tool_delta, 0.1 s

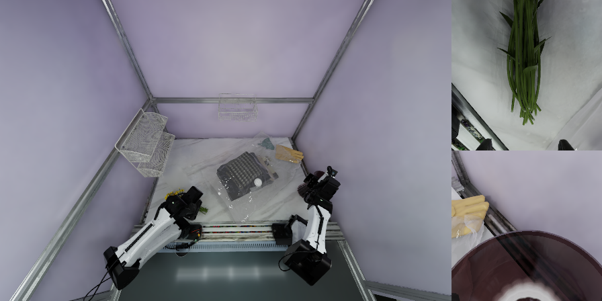R 547 706 355, 56 45 70, 78 0 -62, 93. L -162 799 223, 12 96 23, 34 -26 90, 45. Camera 901, 0 78 63, 100 0 0

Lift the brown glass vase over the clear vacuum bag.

R509499500501504499501 L501502498499500500501
